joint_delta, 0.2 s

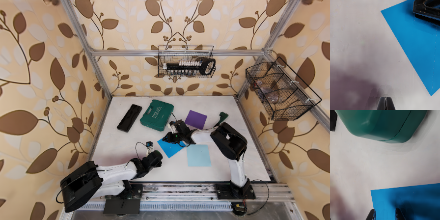R joints 42 120 62 10 -26 44, 311 80 22, 16 74 -65, 21 -67 -71, 22. L joints -55 66 15 -5 -18 -56, 184 135 26, 56 -24 -79, 2 -95 31, 0. Camera -120 70 883, 63 1 -78, 0 -100 -1

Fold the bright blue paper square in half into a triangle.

R504514505508505498499 L495484511537485492500
